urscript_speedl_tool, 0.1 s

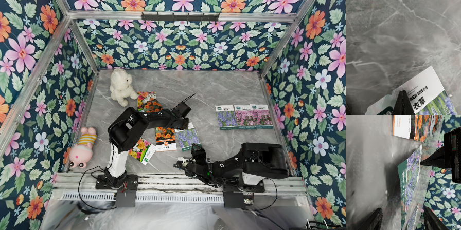R 117 913 313, -21 48 85, -14 -88 46, 56. L 61 931 465, 31 90 31, 94 -25 -22, 0. Camera 948, 0 87 50, 100 0 0

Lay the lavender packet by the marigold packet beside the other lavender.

speedl(in_tool([0.001, 0.040, 0.062, -0.02, 0.03, 0.00]), a=5) # right
rq_move(109) # right
speedl(in_tool([-0.003, 0.004, -0.003, 0.00, 0.00, 0.00]), a=5) # left
rq_move(255) # left
